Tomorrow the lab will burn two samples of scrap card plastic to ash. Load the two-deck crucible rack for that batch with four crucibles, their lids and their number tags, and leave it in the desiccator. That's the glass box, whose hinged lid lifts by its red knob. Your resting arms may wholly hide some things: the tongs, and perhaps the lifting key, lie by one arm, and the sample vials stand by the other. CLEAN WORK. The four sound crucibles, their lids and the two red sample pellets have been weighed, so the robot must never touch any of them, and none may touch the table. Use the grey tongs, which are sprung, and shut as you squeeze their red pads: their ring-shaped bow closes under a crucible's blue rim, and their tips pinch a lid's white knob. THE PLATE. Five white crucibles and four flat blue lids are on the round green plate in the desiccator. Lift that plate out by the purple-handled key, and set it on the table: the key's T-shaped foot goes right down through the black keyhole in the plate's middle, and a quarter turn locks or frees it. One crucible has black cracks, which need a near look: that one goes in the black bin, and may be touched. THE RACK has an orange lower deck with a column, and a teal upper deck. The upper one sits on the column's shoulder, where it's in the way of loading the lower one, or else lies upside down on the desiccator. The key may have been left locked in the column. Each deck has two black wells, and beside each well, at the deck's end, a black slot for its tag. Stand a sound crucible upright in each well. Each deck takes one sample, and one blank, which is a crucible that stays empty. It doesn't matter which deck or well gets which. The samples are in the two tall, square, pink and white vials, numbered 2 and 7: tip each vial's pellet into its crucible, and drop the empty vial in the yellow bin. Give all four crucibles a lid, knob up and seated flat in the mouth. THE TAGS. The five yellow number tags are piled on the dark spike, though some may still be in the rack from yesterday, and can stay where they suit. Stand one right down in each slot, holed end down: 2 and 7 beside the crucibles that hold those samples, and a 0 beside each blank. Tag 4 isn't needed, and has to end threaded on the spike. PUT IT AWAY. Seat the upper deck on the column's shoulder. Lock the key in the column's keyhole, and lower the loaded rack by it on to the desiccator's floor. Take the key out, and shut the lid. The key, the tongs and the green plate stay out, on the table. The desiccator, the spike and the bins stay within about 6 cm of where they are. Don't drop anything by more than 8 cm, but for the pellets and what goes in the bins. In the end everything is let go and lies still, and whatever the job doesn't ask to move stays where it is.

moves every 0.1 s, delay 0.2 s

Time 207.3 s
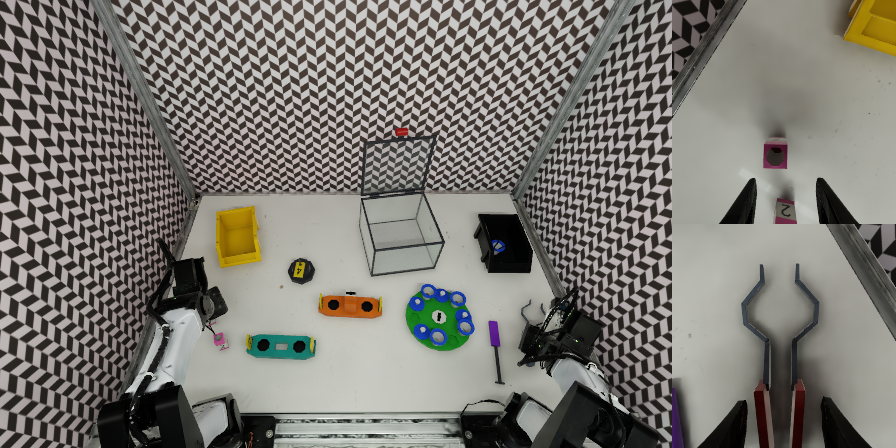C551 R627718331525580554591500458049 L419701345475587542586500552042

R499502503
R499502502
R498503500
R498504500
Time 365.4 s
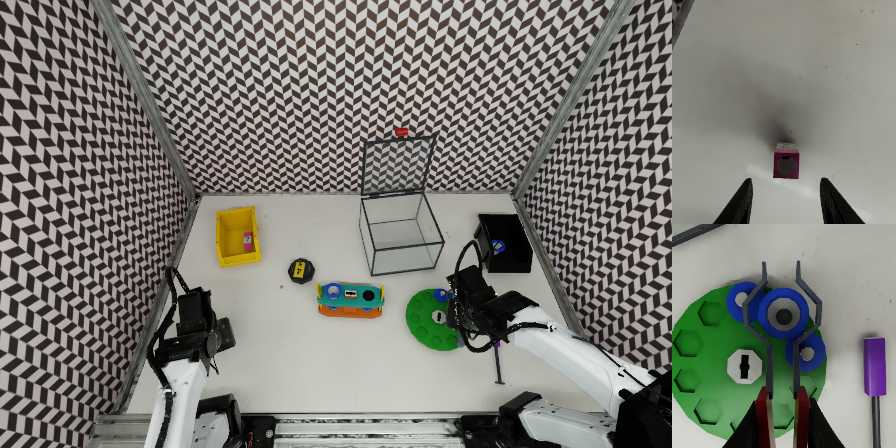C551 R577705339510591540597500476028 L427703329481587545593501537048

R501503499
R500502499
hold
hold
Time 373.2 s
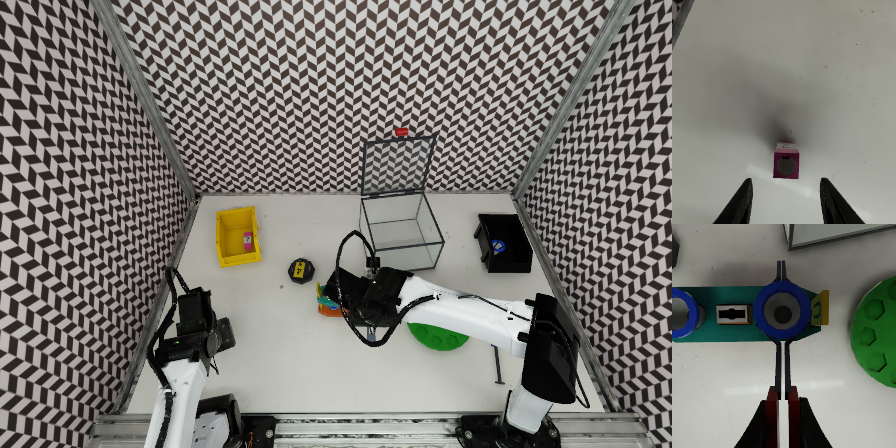C551 R520691337505592539600498493018 L427703329481587545593501537048

hold
R500503501
R500506500
R500506500
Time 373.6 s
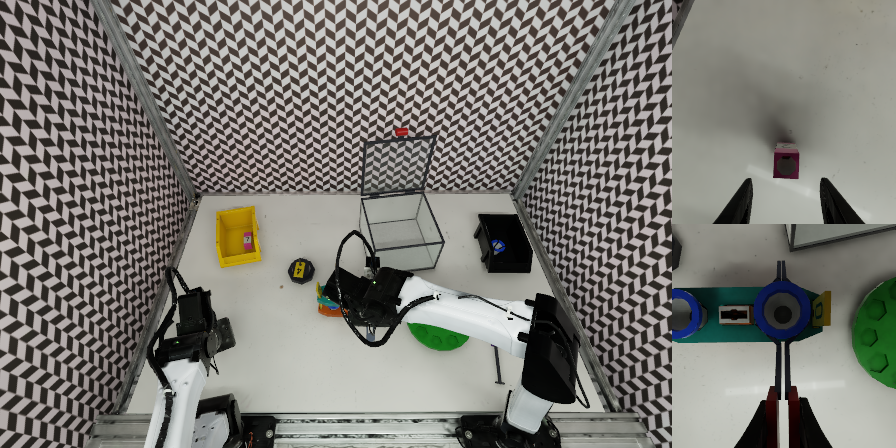C551 R520691337504592540600498493018 L427703329481587545593501537048

R501507500
R500508500
R500507500
R500507500
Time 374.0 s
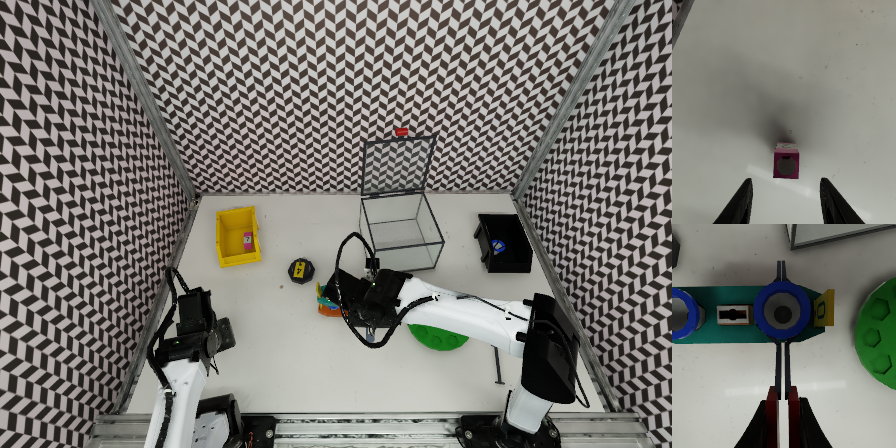C551 R520693337504592540600499493018 L427703329481587545593501537048

R500508500
R500507500
R501505500
R500502500
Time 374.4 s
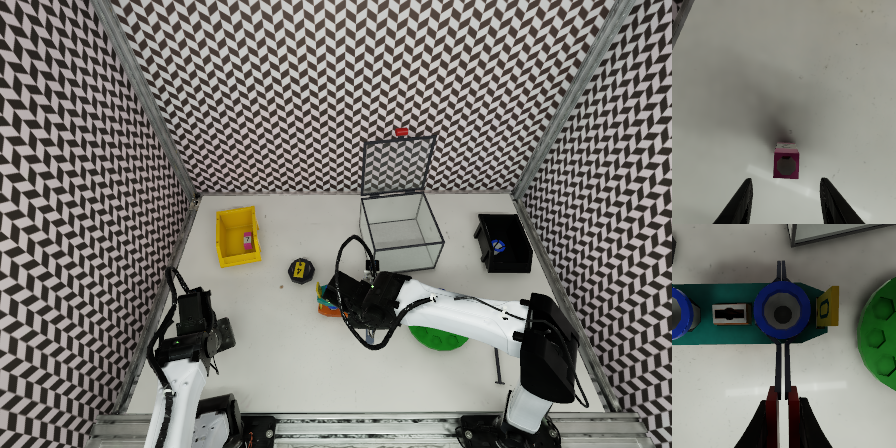C551 R520695337504592540600499493018 L427703329481587545593501537048

hold
hold
hold
hold
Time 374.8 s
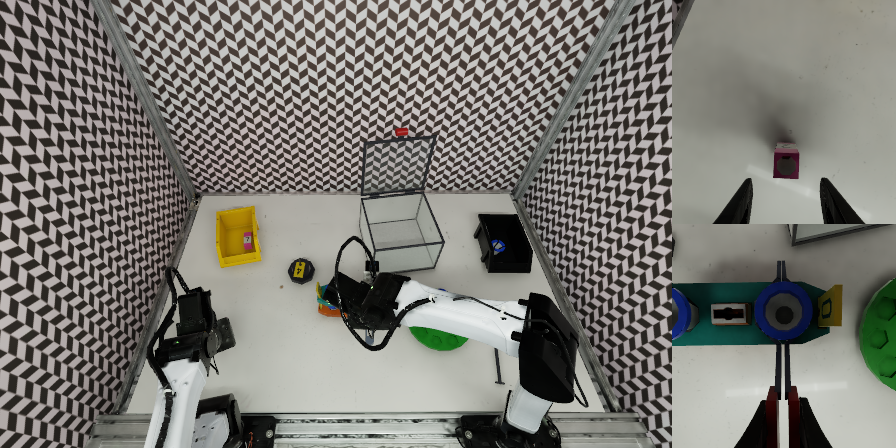C551 R520695338504592540600499493018 L427703329481587545593501537048

hold
hold
hold
R500500500500501500509
R500500500500501500509
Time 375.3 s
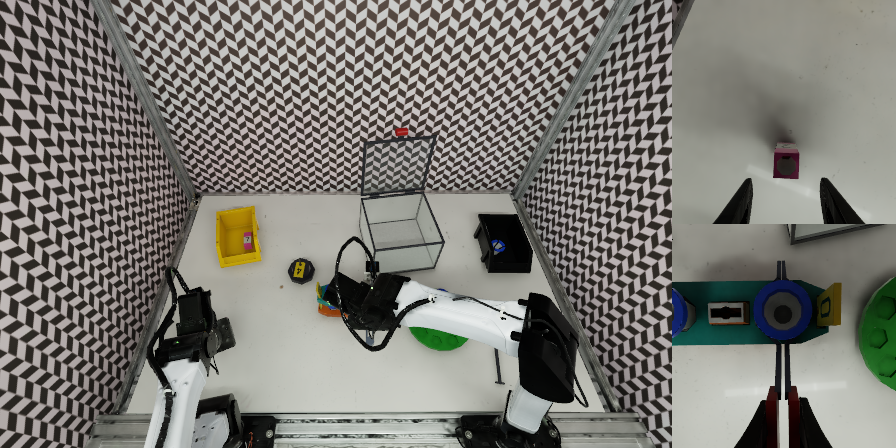C551 R520696337504592540600498493018 L427703329481587545593501537048

R500500500500500500505
hold
hold
hold
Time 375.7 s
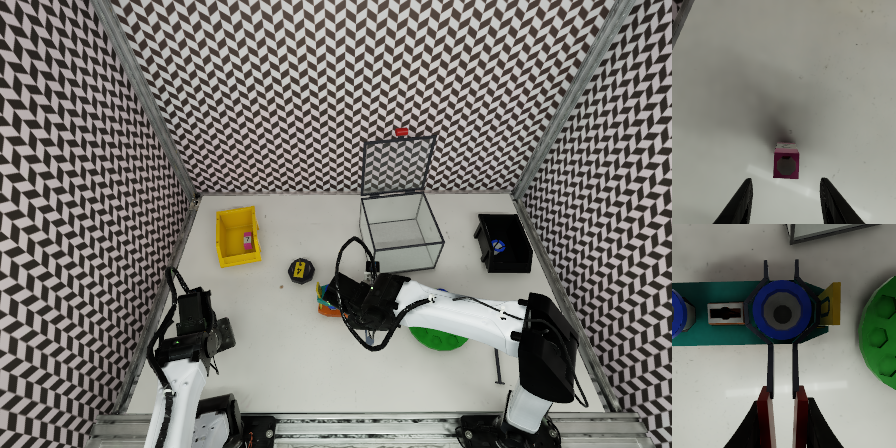C551 R520696337504592540600499492027 L427703329481587545593501537048

R500490500 L500504499500502500500
R500481500 L501508498500505500500
R499471500 L501508498500504500500
R498464501 L501507499500503500500
R501457500 L501503501
R505453498 L500502501
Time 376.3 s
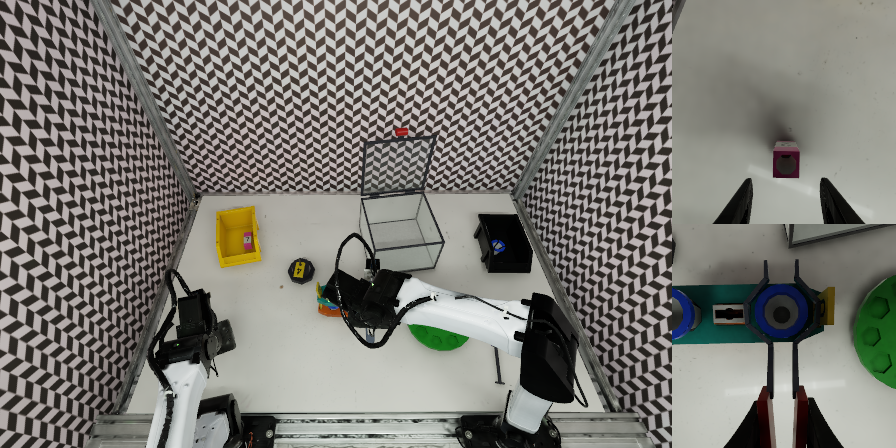C551 R520692338505592539600498492027 L428705328482588545594501535048

R508449497 L500502500
R509463497 L500503500
R516465495 L500502500
R522465493
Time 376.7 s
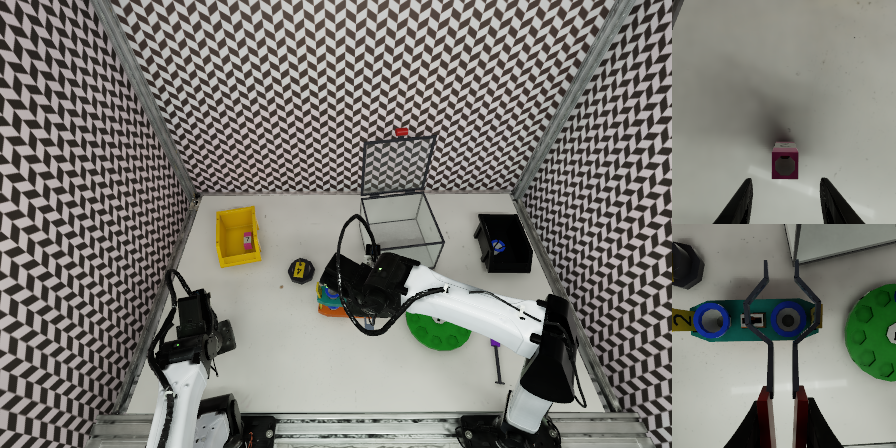C551 R519678338503591540600501492027 L428705329483587545594501534048

R525455493
R521460496
R529462493
R538466491
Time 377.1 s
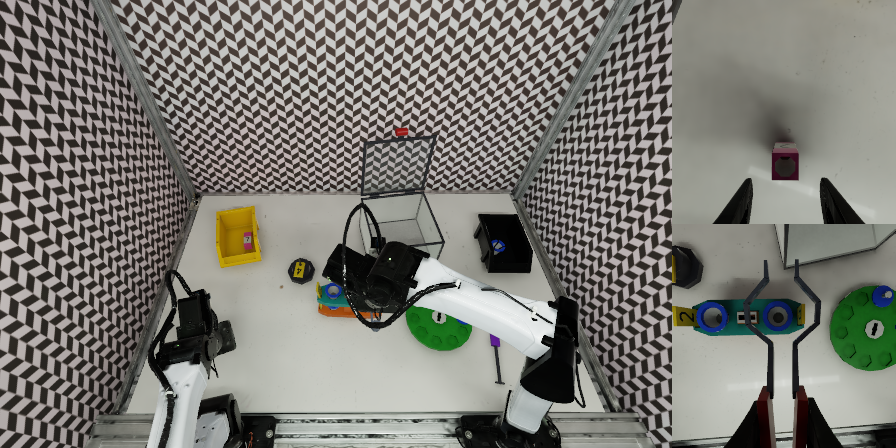C551 R522671337505592539600498492027 L428705329483587546594501534048

R545465490
R535473492
R538485490
R541496489
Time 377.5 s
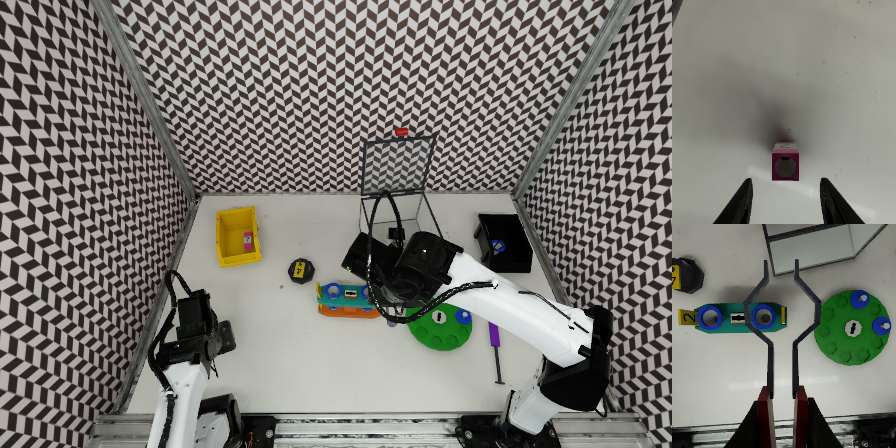C551 R530661335504591541600500492027 L428705329483587546594501534048

R548499488
R534494491
R531497491500498503500
R531505490500498502500
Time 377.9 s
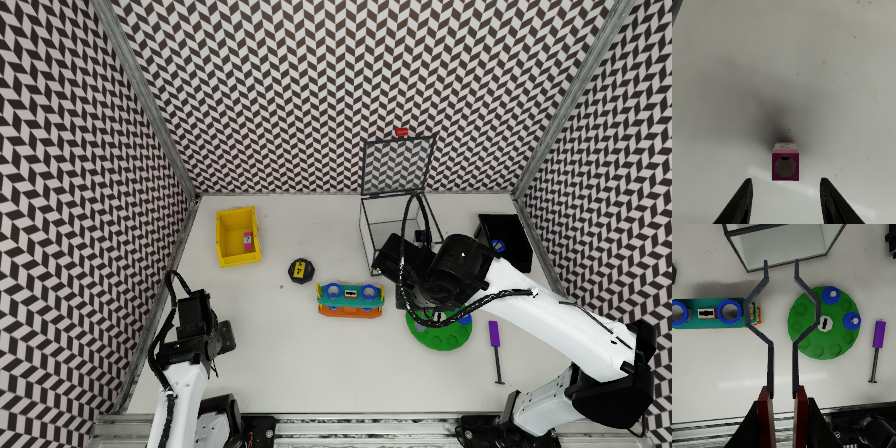C551 R543660332507592540600496491027 L428705329483587546594501534048

R539512489
R527506492500498503500
R524507493500497505500
R523513493500497505500
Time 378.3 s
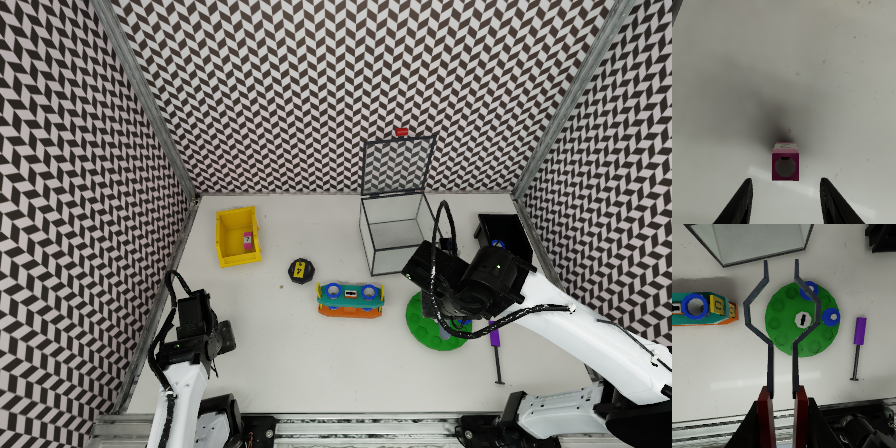C551 R555663328509592539599494491027 L428705329483587546594501534048

R530521491499497504500
R520513493500497504500
R516514495501496505500
R516519496501496505500
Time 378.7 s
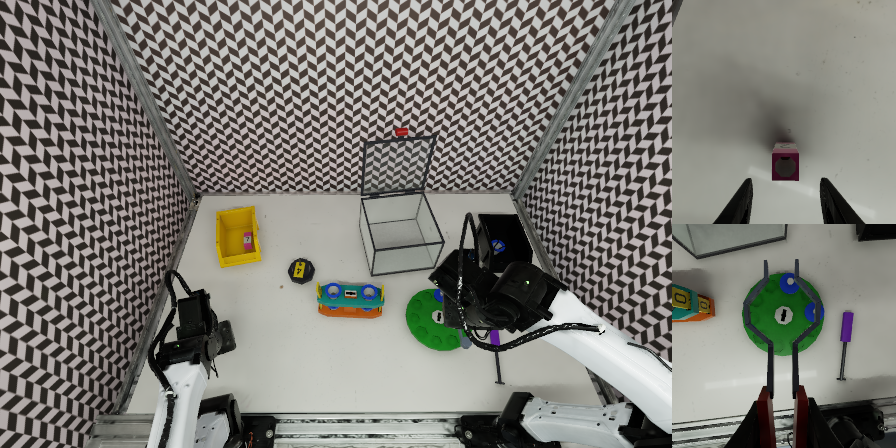C551 R566669326509592538599495490027 L428705329483587546594501534048

R522527494501496504500
R514517496501496504500
R509518498502495505500
R508523500502496505500
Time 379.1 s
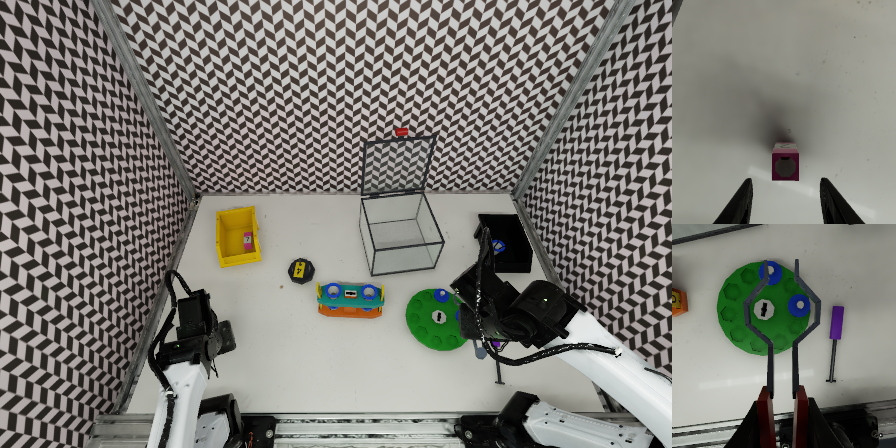C551 R574677323509592538599494489027 L428705329483587546594501534048

R514533497501497505500
R507521499502496505500
R501522502503495505500
R497523504504495505500
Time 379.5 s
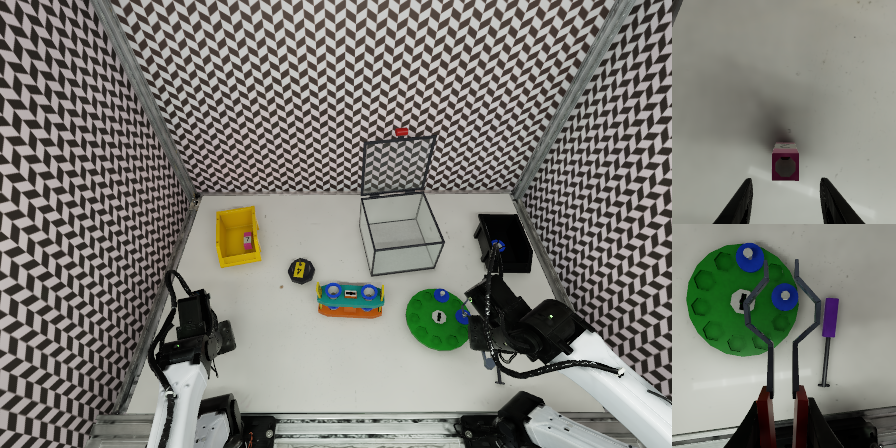C551 R581687321509593536599494489027 L428705329483587546594501534048

R499529503503496505500
R499523504503497505500
R496512507504497506500
R493509507504497506500
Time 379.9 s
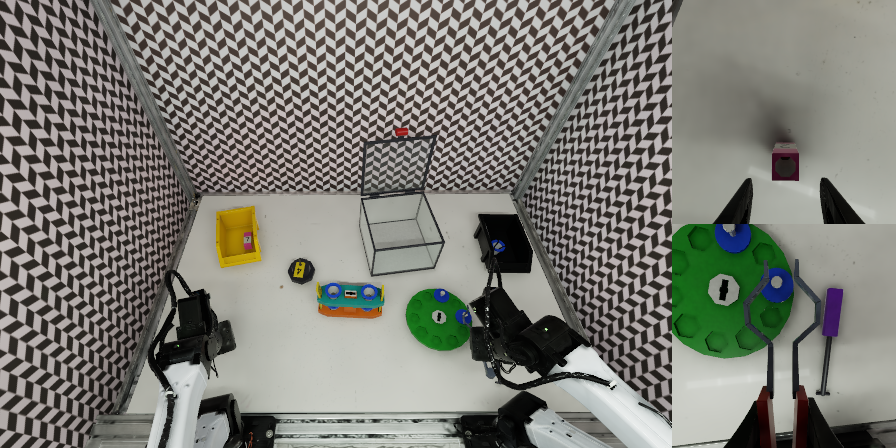C551 R584696319509593536599494491027 L428705329483587546594501534048

R492508507504497506500
R492509505504497505500
R493507505503498505500
R493505505503498505500
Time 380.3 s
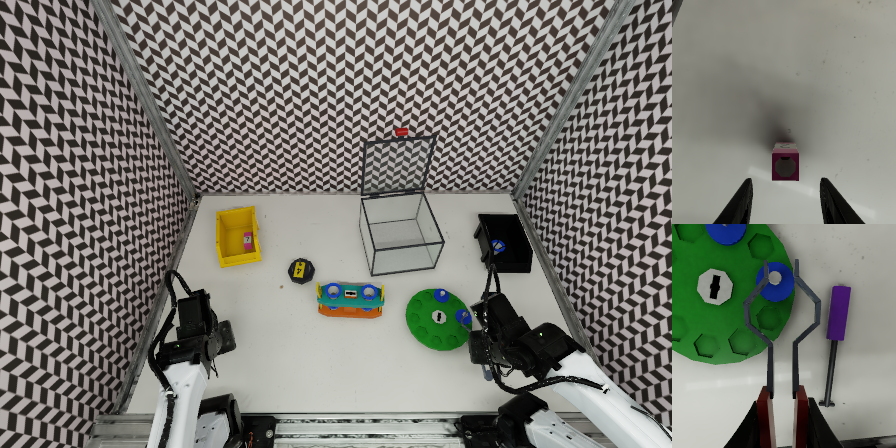C551 R584701319508593536600495492027 L428705329483587546594501534048

R494504505503498505500
R494505505503498504500
R494505504503498504500
R494502504503498504500
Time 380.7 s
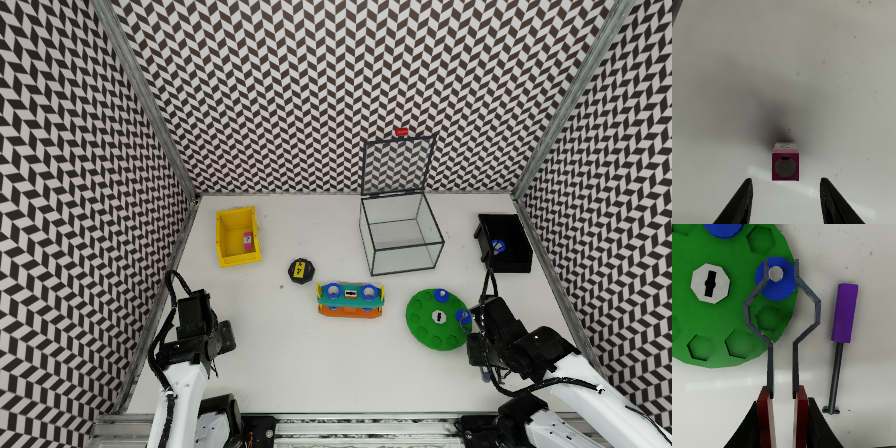C551 R584705320507593537600495492027 L428705329483587546594501534048

R494499505503499504500
R494497505503499504500
R494497504503499504500
R495497504502499504500
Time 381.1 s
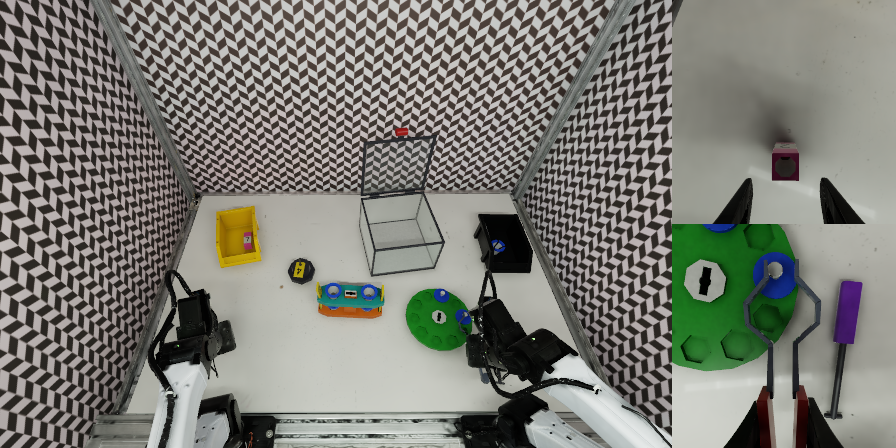C551 R584706320507593537600496492027 L428705329483587546594501534048

R495498503502499504500
R496498503502499504500
R496498502501499503500
R498499501
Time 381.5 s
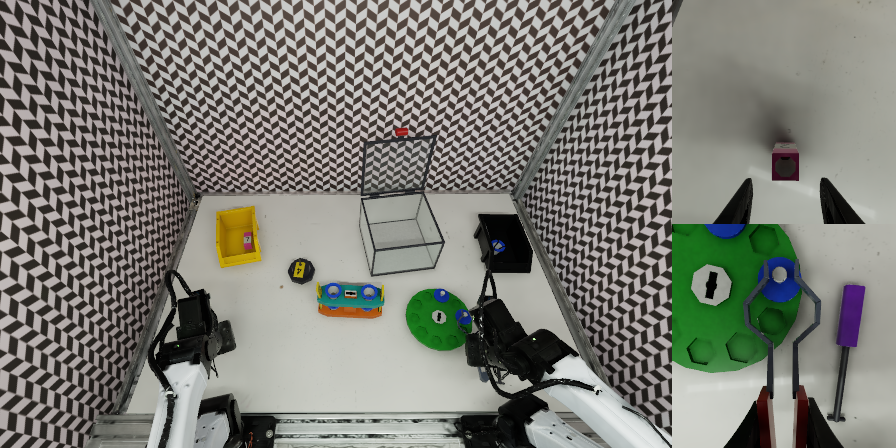C551 R583706320505592539600497493027 L428705329483587546594501534048

hold
hold
hold
hold
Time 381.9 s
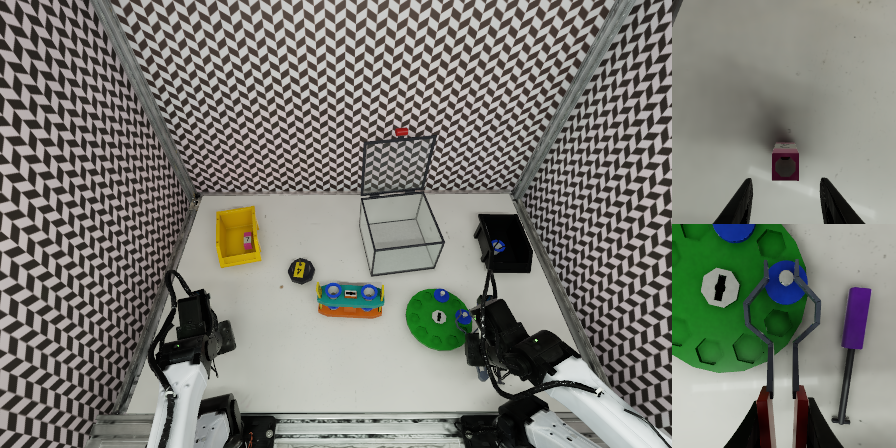C551 R582705321503592539600500493027 L428705329483587546594501534048

L499510501
L498520503501500500500
L498517504
L497514508504500501500
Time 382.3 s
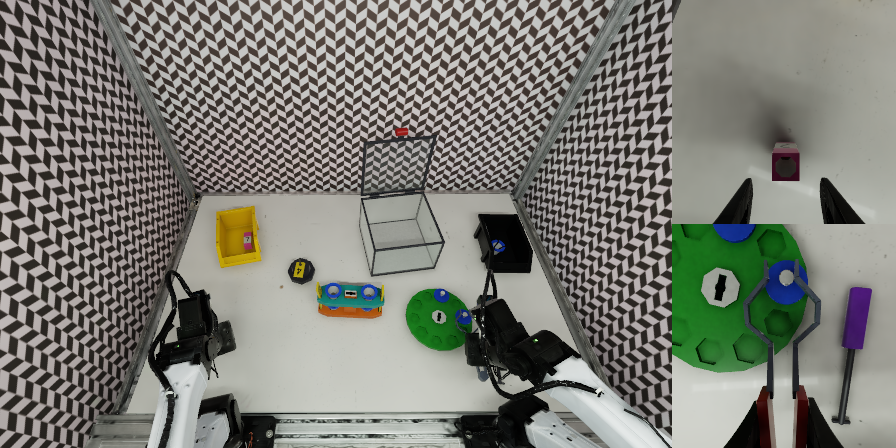C551 R582705321503592539600500493027 L428707328483588545594501534048

L497510513505501501500
L497513512504501501500
L497508510504501501500
L497504511505501502500
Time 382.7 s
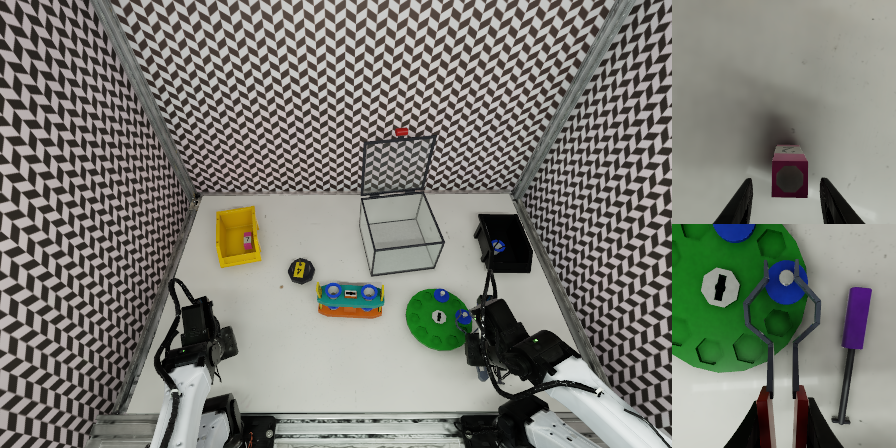C551 R582705321503592539600500493027 L427713328483588545594500535048

L497503511505501502500
L497505510504501502500
L498505509503501501500
L498506508503501501500
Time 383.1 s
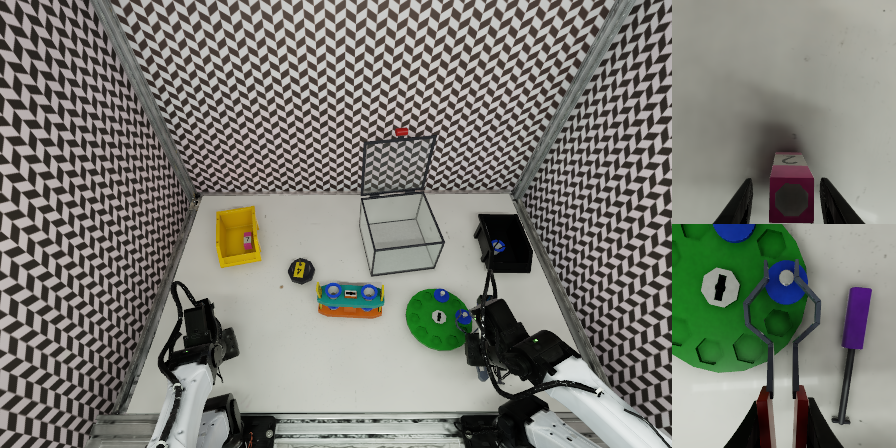C551 R582705321503592539600500493027 L427716329483587546594500535048

L498506508503501501500
L498504507503501501500
L498501507503501501500
L498498507503501501500
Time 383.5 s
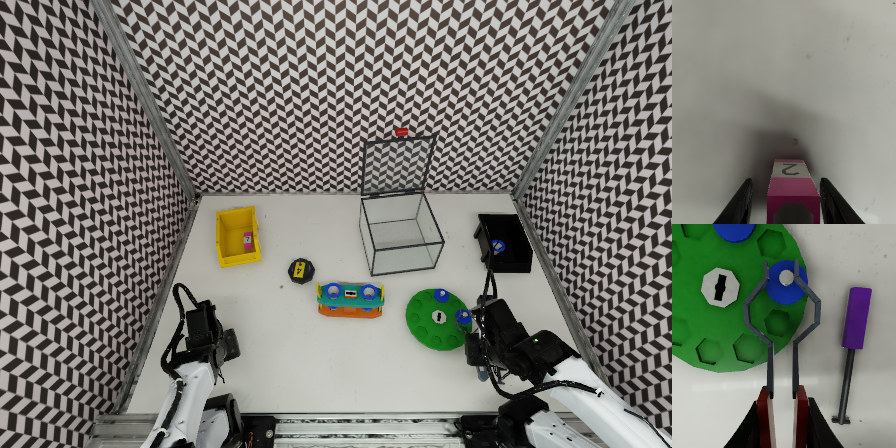C551 R582705321503592539600500493027 L427720329483588545594500535048

L498497506503501501500
L499498504
L499498504
L500499503
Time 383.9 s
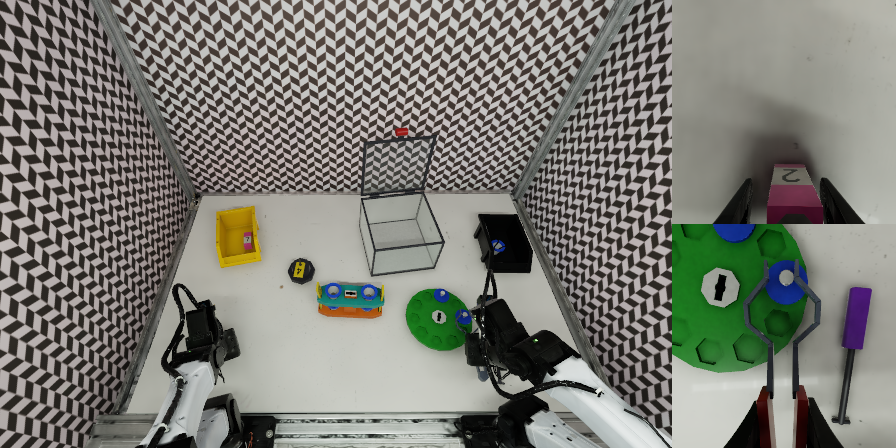C551 R582705321503592539600500493027 L426720330483587546594500535048

L500499502
hold
hold
hold
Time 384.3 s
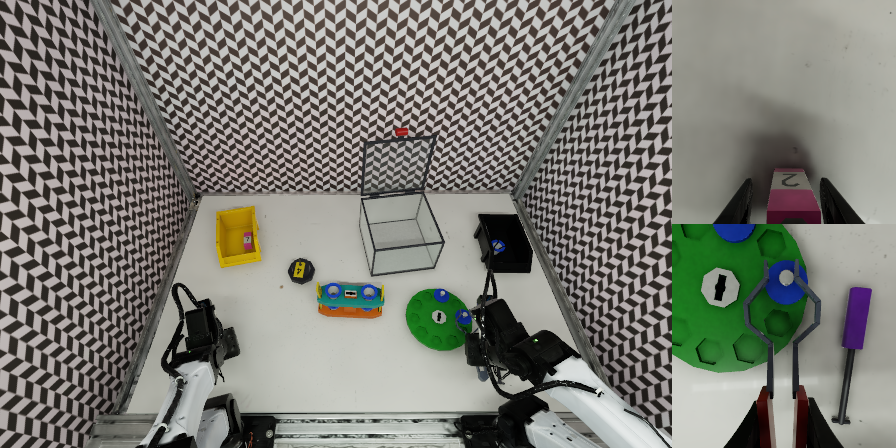C551 R582705321503592539600500493027 L426719331483586548594500534048

L500501500500500500470
L500501500500500500470
L500501500500500500484
L500500500499500500495
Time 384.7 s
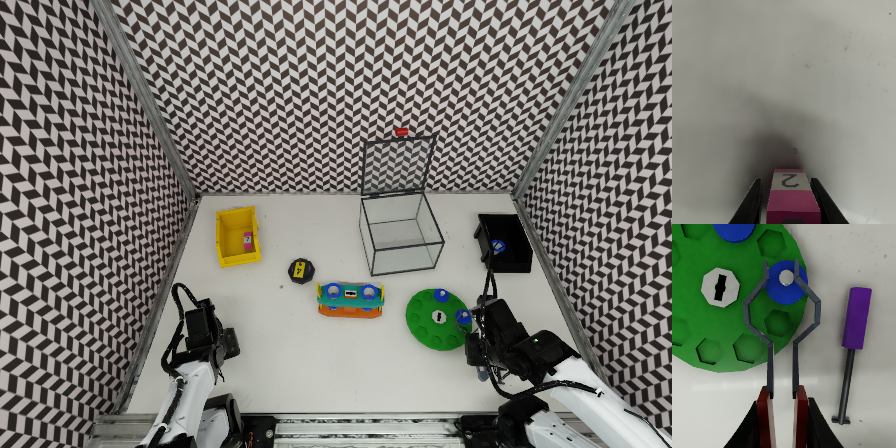C551 R582705321503592539600500493027 L426720331483586548594500534028

L500500499499500500495
L500500499499500500495
L500482500500500500505
L500466501
L499444505500502500500
L498429509501503501500
